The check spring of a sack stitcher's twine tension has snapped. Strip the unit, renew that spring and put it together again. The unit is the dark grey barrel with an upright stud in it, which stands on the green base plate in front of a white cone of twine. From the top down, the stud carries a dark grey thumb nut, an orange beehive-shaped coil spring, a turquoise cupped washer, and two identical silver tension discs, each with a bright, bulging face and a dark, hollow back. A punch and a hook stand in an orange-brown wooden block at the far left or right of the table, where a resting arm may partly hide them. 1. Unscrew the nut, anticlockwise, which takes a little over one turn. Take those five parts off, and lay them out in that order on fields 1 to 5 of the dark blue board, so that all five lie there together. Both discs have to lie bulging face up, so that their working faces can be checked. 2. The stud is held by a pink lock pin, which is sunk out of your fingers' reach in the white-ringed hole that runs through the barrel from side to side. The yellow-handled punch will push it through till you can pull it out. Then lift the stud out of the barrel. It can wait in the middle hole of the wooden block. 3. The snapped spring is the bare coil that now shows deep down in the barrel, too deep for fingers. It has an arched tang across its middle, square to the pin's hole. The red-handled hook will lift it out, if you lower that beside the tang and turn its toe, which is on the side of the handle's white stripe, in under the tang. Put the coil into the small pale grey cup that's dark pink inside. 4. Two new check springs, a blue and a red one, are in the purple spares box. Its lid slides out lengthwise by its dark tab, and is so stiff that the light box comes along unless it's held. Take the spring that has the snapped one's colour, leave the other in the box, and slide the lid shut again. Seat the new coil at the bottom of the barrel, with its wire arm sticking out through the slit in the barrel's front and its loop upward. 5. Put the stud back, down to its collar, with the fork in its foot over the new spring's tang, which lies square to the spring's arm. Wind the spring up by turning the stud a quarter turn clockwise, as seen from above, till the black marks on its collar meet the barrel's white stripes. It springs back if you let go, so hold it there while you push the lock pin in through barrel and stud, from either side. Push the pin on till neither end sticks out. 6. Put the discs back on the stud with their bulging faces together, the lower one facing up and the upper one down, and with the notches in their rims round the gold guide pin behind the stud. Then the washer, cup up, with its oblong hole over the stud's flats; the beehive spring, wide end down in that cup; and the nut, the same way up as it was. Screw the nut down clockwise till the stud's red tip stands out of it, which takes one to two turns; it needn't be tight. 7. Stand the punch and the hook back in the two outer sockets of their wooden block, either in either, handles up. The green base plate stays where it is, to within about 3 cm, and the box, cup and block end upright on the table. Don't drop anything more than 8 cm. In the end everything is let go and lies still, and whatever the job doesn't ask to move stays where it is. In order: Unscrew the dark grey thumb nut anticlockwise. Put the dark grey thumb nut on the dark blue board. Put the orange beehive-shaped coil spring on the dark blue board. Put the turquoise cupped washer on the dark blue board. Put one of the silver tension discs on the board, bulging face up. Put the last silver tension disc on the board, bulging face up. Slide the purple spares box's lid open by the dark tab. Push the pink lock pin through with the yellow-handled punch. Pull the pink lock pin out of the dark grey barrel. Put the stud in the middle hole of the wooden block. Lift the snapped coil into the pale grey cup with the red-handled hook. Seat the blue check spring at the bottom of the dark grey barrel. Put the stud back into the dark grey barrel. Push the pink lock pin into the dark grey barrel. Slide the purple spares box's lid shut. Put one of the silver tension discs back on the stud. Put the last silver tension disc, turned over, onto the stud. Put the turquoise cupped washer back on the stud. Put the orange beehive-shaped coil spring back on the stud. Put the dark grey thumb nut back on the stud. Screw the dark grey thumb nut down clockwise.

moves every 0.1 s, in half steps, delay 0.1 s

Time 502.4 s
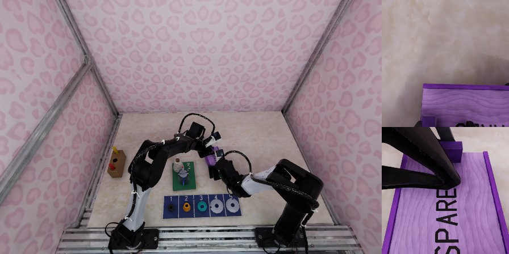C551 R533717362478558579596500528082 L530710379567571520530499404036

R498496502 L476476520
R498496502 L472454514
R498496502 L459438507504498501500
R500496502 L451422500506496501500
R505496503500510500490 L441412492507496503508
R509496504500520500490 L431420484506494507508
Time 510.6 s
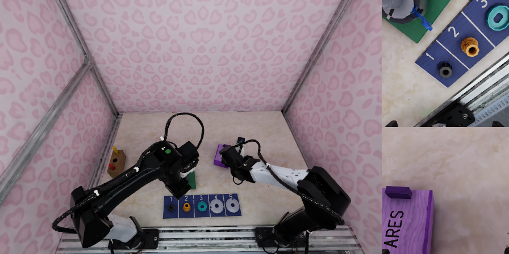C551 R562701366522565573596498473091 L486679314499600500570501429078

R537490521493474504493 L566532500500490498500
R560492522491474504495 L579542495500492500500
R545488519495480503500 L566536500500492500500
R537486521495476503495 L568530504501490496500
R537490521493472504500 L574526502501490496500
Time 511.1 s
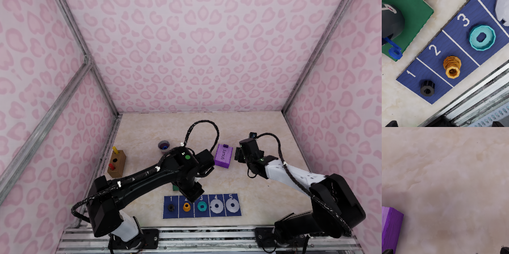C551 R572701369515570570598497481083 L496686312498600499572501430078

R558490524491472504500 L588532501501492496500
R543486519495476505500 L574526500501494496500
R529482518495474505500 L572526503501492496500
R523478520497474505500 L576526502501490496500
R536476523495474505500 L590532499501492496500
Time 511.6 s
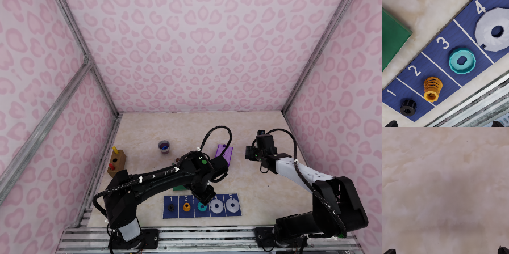C551 R585702372506575565600498492080 L510692312498600499574501433078

R531478522497480503500 L571530497501494496500
R507486515498482502500 L569530497499492496500
R487494507498486502500 L573528498499492496500
R482498504499490504500 L589534497500492498500
R489496504498494502500 L571532495500494498500
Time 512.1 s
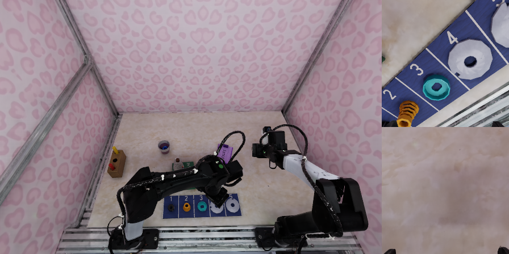C551 R591700374503576565600498497080 L523698312499600500575501434078

R489496506498494502500 L568532493500494498500
R491496506 L567530496500492498500
R491494506 L575530496500492498500
R495492505 L566534492498494500500
R497494505 L552532493
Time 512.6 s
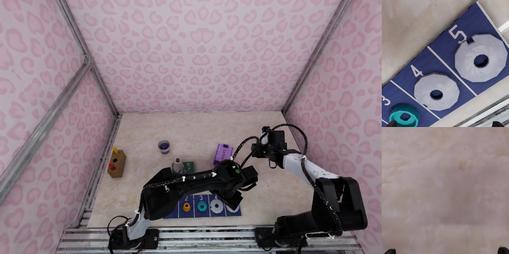C551 R589700374501577564600499500080 L538705311500600500577500436078

R498496502 L542524495
L534520495
L527518494
L521518491
L517518492497496505500
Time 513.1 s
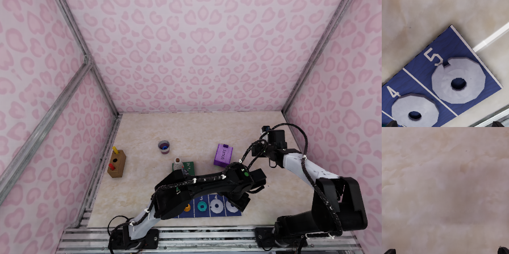C551 R589700374500576565600500500080 L545708311502600501577499436078

L515518493497496505500
L515518493497496505500
L514518491497498505500
L508516490497498505500
L502514491497498505500
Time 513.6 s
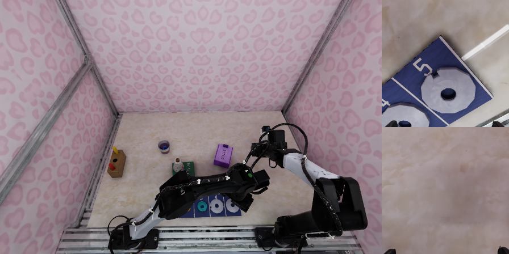C551 R589700374500576565600500500080 L548710310502600501578499437078

L498512492497498505500
L499510494497500505500
L499510494497500505500
L499510494497500505500
L499510494
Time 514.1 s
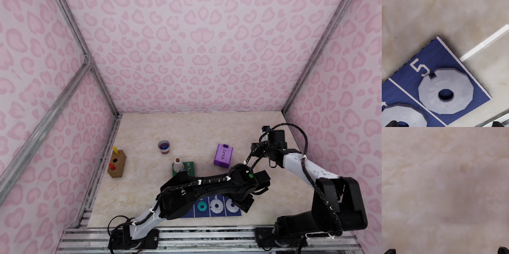C551 R589700374500576565600500500080 L548710310501600500578499438078

L499508496
L500502498
hold
hold
hold
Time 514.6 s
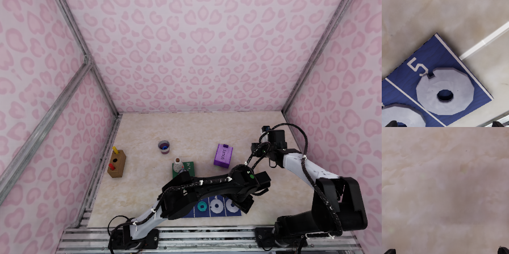C551 R589700374500576565600500500080 L548711310500600500578500438078

hold
L502518502
L507530503
L507538505502498500500
L505544503
L500540502
L500536500
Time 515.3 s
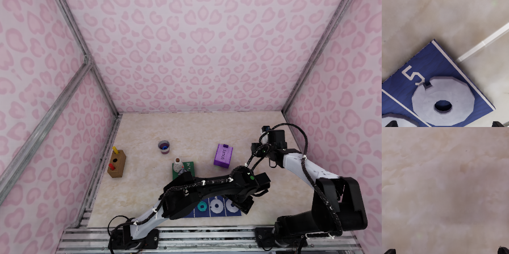C551 R589700374500576565600500500080 L549715310500600499579500438078

L500532500
L500526500
L498526500
L498528498
L496530499
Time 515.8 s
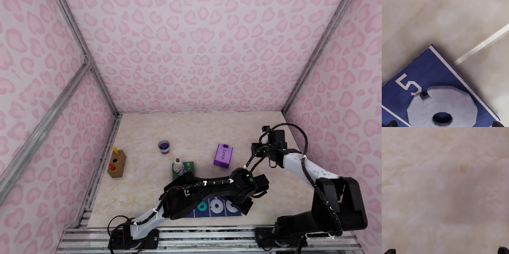C551 R589700374500576565600500500080 L549718310500600500579500438078

L496524499
L498518500
L498516498
L498514498
L496514499
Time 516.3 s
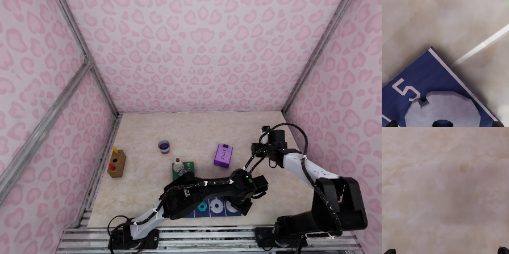C551 R589700374500576565600500500080 L549720310501600500579499438078

L496514499
L496510499
L500506500
hold
hold
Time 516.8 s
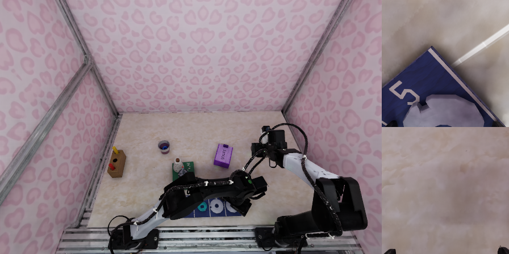C551 R589700374500576565600500500080 L549721309500600500579499438078

hold
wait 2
L498500500498500502495
L498500500500500502495
L498498500500500502490
L500498500498500500490
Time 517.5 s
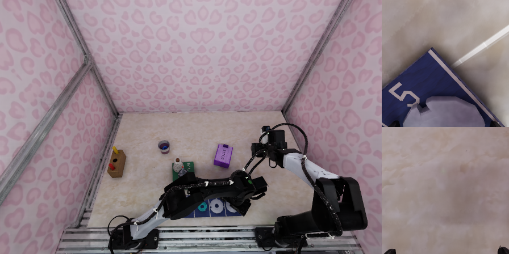C551 R589700374500576565600500500080 L548722310500600500579500438072

L500498500498500500490
L500498500498500500490
L500498500500500500490
L500498502500500500490
L500498502500500500495
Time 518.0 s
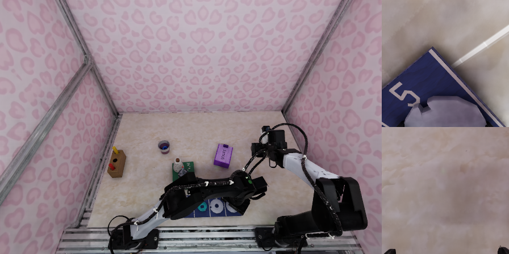C551 R589700374500576565600500500080 L548722310500600500579500438061

L500498500500500500495
L500498500500500500495
L500498502500500500505
hold
hold
L500488500
